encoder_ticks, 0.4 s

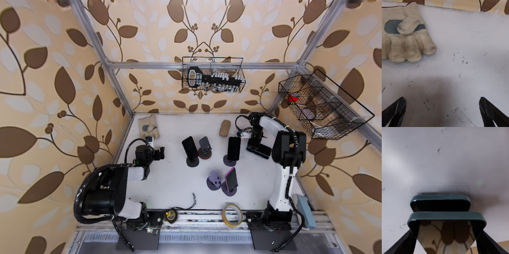R joints -1 130 105 -70 13 -61, 413 -351 39, -9 -21 -97, 86 -50 3, 71. L joints 1 88 22 32 6 -3, 368 291 61, 84 -10 -54, -5 -99 12, 93. Camera -61 63 802, 64 1 -77, 1 -100 0
2032,3530,3242,1249,2192,1358,71,2056,3053,2297,2409,2116,2016,93

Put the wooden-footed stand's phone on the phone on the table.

2032,3538,3218,1267,2193,1358,30,2056,3053,2297,2409,2116,2016,93
